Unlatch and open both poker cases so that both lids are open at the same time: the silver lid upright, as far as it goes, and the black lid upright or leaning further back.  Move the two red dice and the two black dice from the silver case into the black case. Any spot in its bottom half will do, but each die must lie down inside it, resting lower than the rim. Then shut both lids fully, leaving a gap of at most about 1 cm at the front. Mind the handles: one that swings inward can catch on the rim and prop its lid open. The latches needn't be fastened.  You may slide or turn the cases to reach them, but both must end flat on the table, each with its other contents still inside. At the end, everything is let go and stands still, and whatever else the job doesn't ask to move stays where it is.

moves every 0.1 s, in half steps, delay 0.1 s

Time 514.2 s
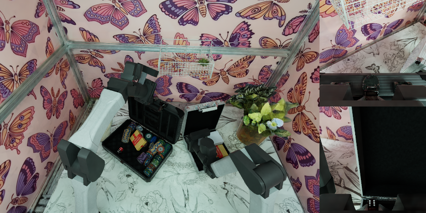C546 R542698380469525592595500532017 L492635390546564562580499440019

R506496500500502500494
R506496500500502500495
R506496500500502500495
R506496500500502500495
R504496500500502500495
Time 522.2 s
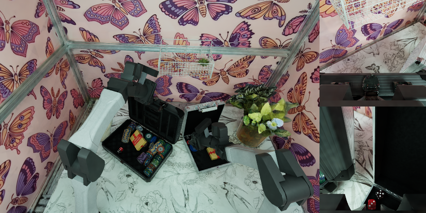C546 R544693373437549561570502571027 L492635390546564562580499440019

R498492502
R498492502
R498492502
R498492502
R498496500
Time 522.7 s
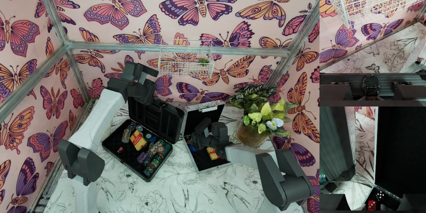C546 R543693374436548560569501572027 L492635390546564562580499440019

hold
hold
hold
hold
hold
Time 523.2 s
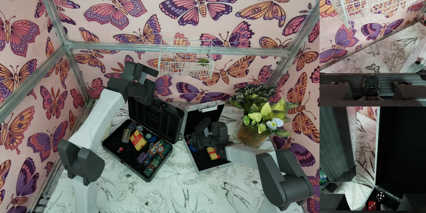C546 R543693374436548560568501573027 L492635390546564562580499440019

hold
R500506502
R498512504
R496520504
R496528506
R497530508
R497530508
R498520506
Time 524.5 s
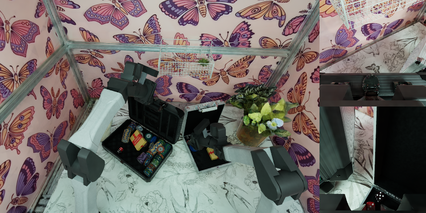C546 R543696375436548560568501573027 L492635390546564562580499440019

R500512496
R500510494
R502506496
R502504498
hold
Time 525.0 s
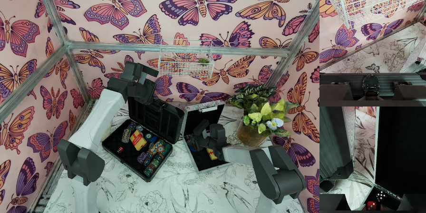C546 R542698375436548560568501573027 L492635390546564562580499440019

hold
R502502500498500500495
R502500500498500500495
R502500500498500500489
R500500500498500500490
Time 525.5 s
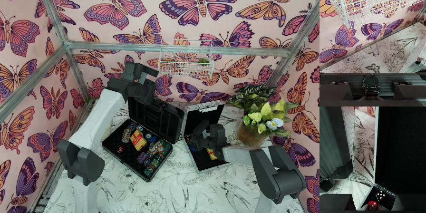C546 R543698375436548560568500573019 L492635390546564562580499440019

R500500500498500500495
R500500498498500500493
R500500500498500500495
R500500498498500500495
R500500500498500500505
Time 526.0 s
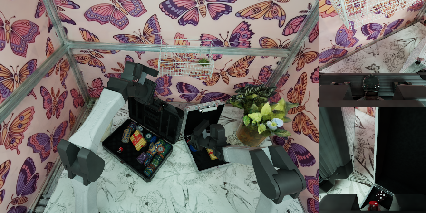C546 R543698375436548560569501573012 L492635390546564562580499440019

hold
hold
hold
hold
hold
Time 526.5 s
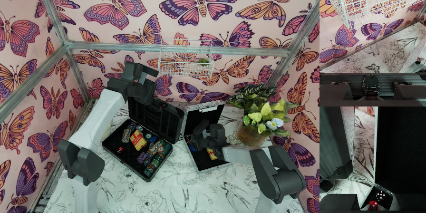C546 R543698375436549560569501573012 L492635390546564562580499440019

R502478498
R504456498
R506428494
R505400492
R517366485510498501500
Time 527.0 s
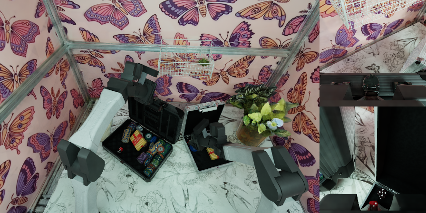C546 R543696373437552557569504573012 L492635390546564562580499440019

R529350478510498501500
R514374441506494500500
R492406410502490498500
R446468385498486494500
R411518374493486492500
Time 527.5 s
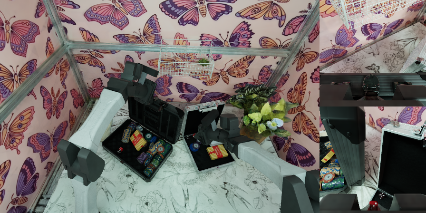C546 R544672366435549559568501574012 L492635390546564562580499440019

R388548379489490491500
R387546397491496491500
R383514434
R375492462506508500500
R365486491508510501500
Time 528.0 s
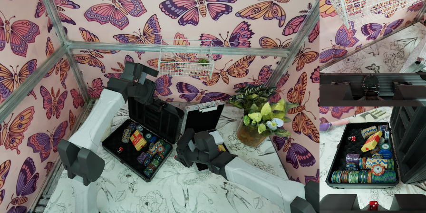C546 R519679340432558544556504583012 L492636390546564562580499440019

R352478512510510503500
R348472532513510507500
R346472538511508507500
R354480560509506507500
R360490572506504506500
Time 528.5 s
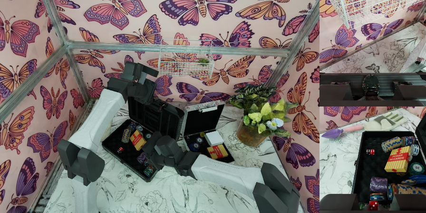C546 R487680339432559543554502584012 L492636390546564562580499440019

R375502583
R385510584502500500500
R411524570
R433536553
R460552535
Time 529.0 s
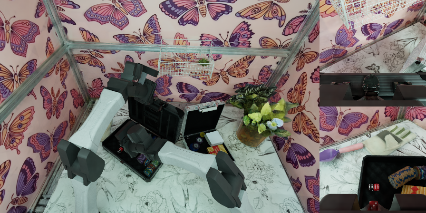C546 R460682354430557543554502584012 L492636390546564562580499440019

R470562528
R476560526
R476552524
R477522522506500504500
R481494521509500507500
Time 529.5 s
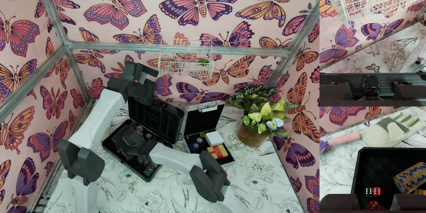C546 R456697357433562541554502584013 L492636390546564562580499440019

R487488517509500507500
R489488515507500508500
R489488515507500508514
R489488515509500507514
R491490513506500506510
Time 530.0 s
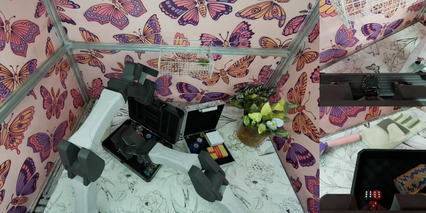C546 R455696358432561542554502584022 L492636390546564562580499440019

R495492510504500504500
R498498506
R500500504
R500500504
hold
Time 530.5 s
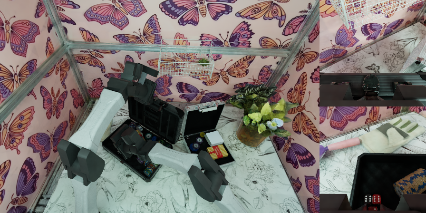C546 R454696359431558543554502584025 L492636390546564562580499440019

R500496502
hold
hold
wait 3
R509464491
R519428487
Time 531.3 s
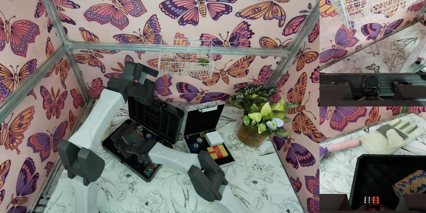C546 R453695359431558543554502584025 L492636390546564562580499440019

R529394480
R534356476
R550328465507502508500
R567326451507502510500
R603368429504504506500
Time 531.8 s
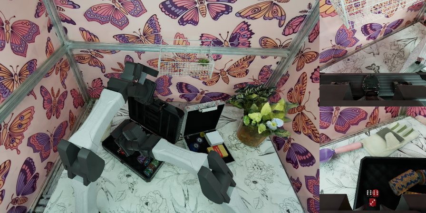C546 R459681355432559543554502584025 L492636390546564562580499440019

R626416411502506502500
R647458416500508500500
R650468430502508502500
R652466464505508508500
R658460487507510512500
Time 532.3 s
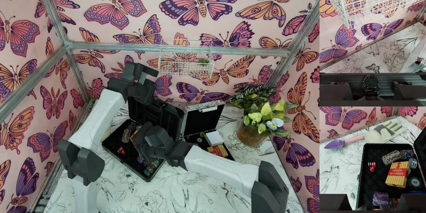C546 R486669340434561544556501583025 L492636390546564562580499440019

R659474509509508511500
R655496512509504509500
R644528522509510507500
R634548529509520507500
R624552552511544509500
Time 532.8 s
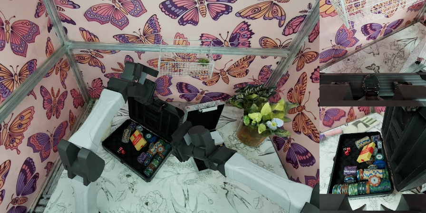C546 R521670345439558555567501574025 L492636390546564562580499440019

R617542574517564511500
R606518593521578513500
R603502603525584512500
R576502593521572511500
R553510575515556509500
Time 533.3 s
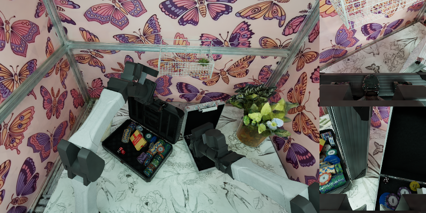C546 R543679360465553577591499542025 L492636390546564562580499440019

R518518561509536507500
R494518561509520507500
R478512564511512507500
R470508562511508509500
R473508550511506509500
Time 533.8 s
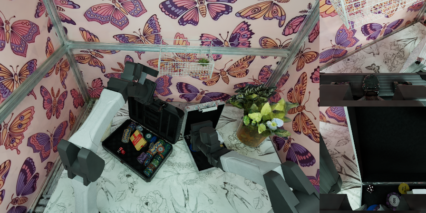C546 R546688371480552583597498525025 L492636390546564562580499440019

R477508540509504507500
R484512529509502507500
R486514527508502505500
R489504519506502506500
R491492513506502506500
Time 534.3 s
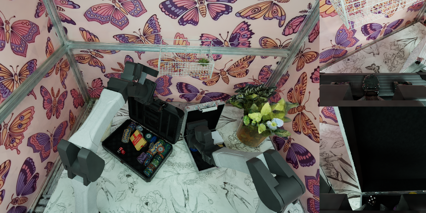C546 R543694378480551584597498524025 L492636390546564562580499440019

R493480511508502505500
R495478508508502505500
R494482506506502506500
R496486504504502506500
R496486502504502504500
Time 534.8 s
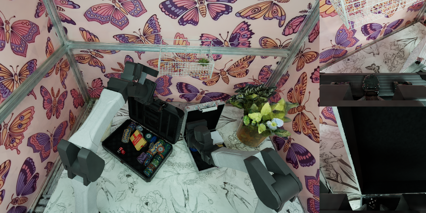C546 R543694379480549585597499524025 L492636390546564562580499440019

R498488502
R498490500
R498492500
R498494498
R500494498
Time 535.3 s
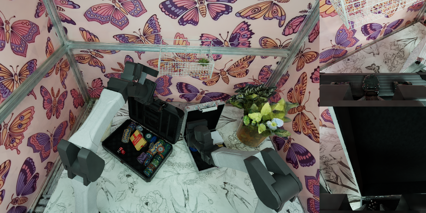C546 R543693380480548585597500523025 L492636390546564562580499440019

R500494498
R500496498
R500496498
hold
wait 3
R502504498
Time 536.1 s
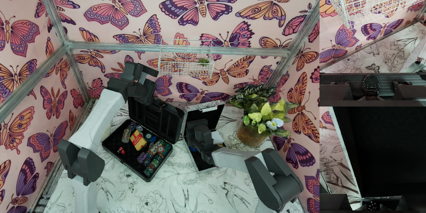C546 R543692380480547586597500523025 L492636390546564562580499440019

R502504498
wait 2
R500504498
hold
R500512500500498500506
R500518504502498502506
R498526506504496502500
R495532508504494502500
R497542510504494500500
R499550508502494500500
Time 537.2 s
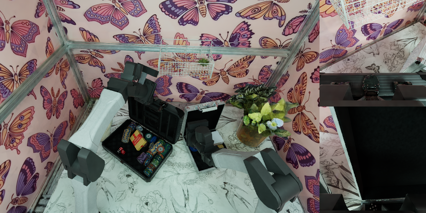C546 R542692381479543588597501523031 L492636390546564562580499440019

R500546504
R502534504
R500524504
R502522504
R504526502496498496500
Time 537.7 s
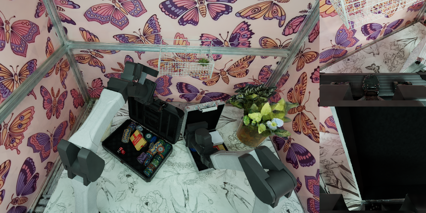C546 R542695381478541589597501524031 L492636390546564562580499440019

R504528500496498494500
R504526498496498496500
R502518498
R500506500
hold
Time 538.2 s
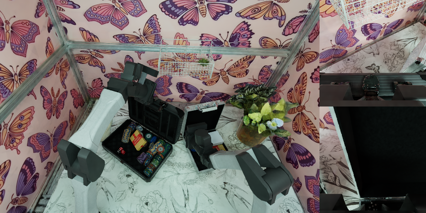C546 R542698381477542588597500525031 L492636390546564562580499440019

hold
hold
R500502498498500498495
R500502498498500498495
R500502498498500500489
R500502498498500500489
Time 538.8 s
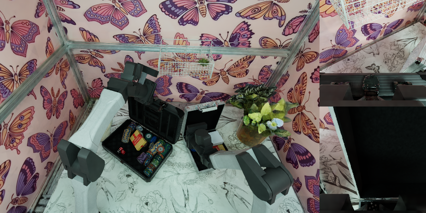C546 R542698382477542588597500525023 L492636390546564562580499440019

R500502498498500500495
R500502498498500500491
R500502498498500500495
R500502498498500500495
R500502500498500500492
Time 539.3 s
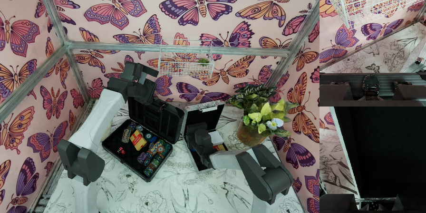C546 R542698382477542588597500525016 L492636390546564562580499440019

R500502500498500500495
R500502500498500498495
R502502500498500498495
R502478498498500498505
R502456494
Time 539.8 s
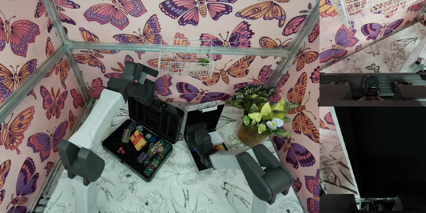C546 R542698382477542588597500525016 L492636390546564562580499440019

R503426490
R501398490
R505358484508494503500
R512338475510490505500
R522366434504470502500
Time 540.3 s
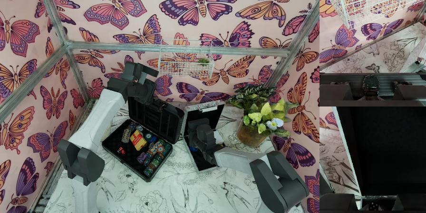C546 R543687378477547585596500526016 L492636390546564562580499440019

R527406402498452496500
R482478379491438493500
R429542364485430489500
R383564366481426487500
R363552369483424489500
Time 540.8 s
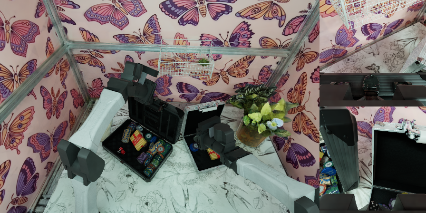C546 R543674360455548575586500551016 L492636390546564562580499440019

R359512397492436495500
R358494421496450496500
R350488450500468496500
R342480473502482498500
R343480493504494498500
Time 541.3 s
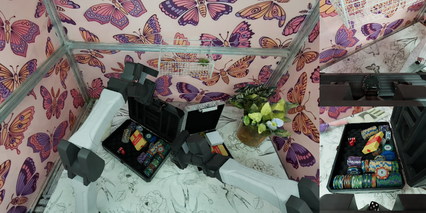C546 R513680339434559546559503581016 L492636390546564562580499440019

R348482506502502498500
R354488530502504498500
R357494546500506498500
R370504563500504498500
R381512572500502496500
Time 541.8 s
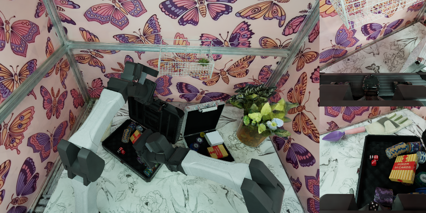C546 R480680341433562541553502585016 L492636390546564562580499440019

R412526564
R431536549
R456550531
R462556527
R466552524
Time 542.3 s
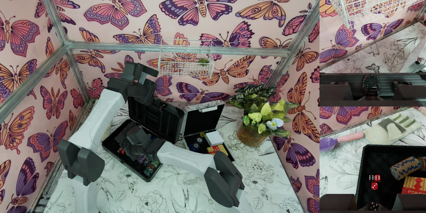C546 R464688351435565539553502585016 L492636390546564562580499440019

R466542526504502504500
R467512522507502508500
R469488520509502511500
R481488515507502510500
R481488513507502510500
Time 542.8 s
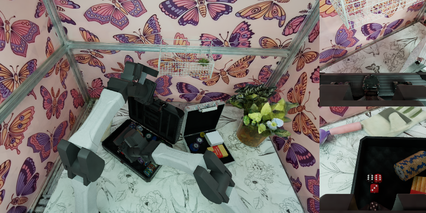C546 R462697353437567538553502585016 L492636390546564562580499440019

R481488513507502510514
R481488513507502510514
R483488511507502508510
R489490509504502506500
R492492507
R496494502
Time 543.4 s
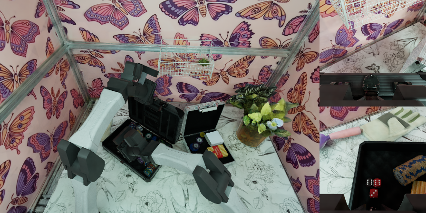C546 R460696354435564540554502584029 L492636390546564562580499440019

hold
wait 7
R510468493
R517434489
R527406482
R531374478
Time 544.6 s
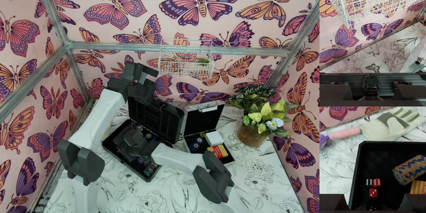C546 R461696354436566540554502584029 L492636390546564562580499440019

R540350471506500506500
R550348465507500508500
R569382451504500506500 L487498483
R586428440 L476496466
R594474436 L462498448
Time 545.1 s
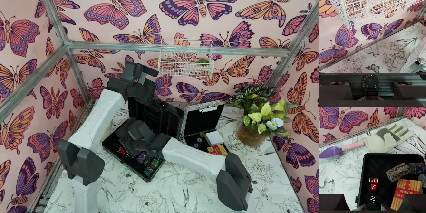C546 R468673348434562542554501584029 L492636390547563562580499440019

R590494438 L454498435
R575506447 L451502433
R559506458 L454506437
R531502478507498508500 L458510445
R509500491507498510500 L463512450
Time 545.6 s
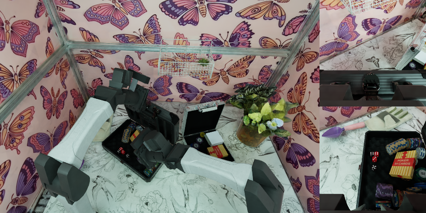C546 R485678337438568539554502584029 L483635379546563562580499441019

R498488500509498509500 L476508470
R496482500507498510500 L489504489
R500482500507498508500
R502482498504498506500
R504484496504498504500
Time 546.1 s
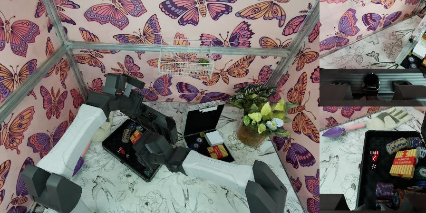C546 R485679337436565540554501584029 L479637373546564561580499441019

R506486494
R506486496
R504484498
R500486500
R498494500
